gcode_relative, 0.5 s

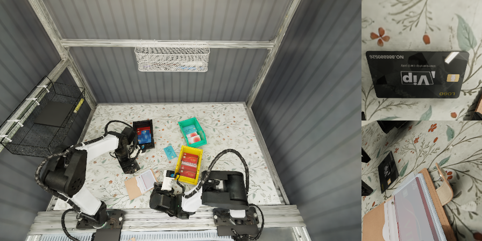R 144 68 38, 71 50 -50, 9 -76 -64, 0. L 250 228 38, -5 5 -100, -83 -56 1, 95. Camera -131 -49 871, 64 -2 -77, -2 -100 0

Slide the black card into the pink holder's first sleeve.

T1 G91 G1 X1.5 Y-0.2 Z-7.2 A-0.1 B-0.1 C-0.1 S0.0
T2 G91 G1 X0.1 Y0.0 Z-17.7 A0.5 B-0.6 C0.0 S96.2
